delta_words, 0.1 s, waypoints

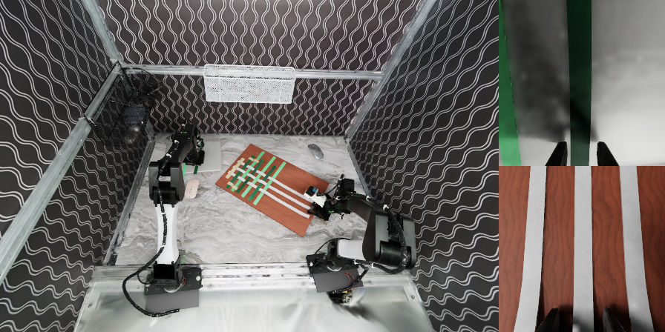R 322 860 410, -48 82 30, 55 2 84, 34. L -230 849 637, 1 97 23, 100 0 -2, 24. Camera 885, 4 80 60, 100 -4 0

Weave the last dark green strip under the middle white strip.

R right 0 ccw 1 open 1 L left 1 down 11 away 6 tipaway 3 close 1
